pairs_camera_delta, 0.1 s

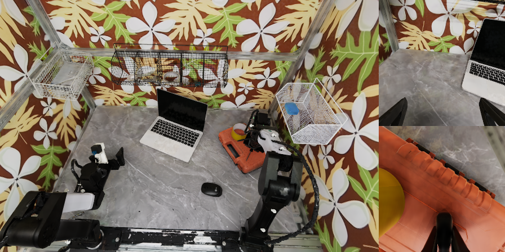R 327 103 947, 18 33 93, 85 43 -31, 18. L -363 114 869, 3 -68 73, 99 -6 -9, 94. Camera 888, 0 -61 -79

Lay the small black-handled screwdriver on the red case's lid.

R: position x=-1 y=+3 z=+0 rotation rx=-0.8 ry=-0.2 rz=+0.1 grip=-6 | L: position x=+0 y=+0 z=+0
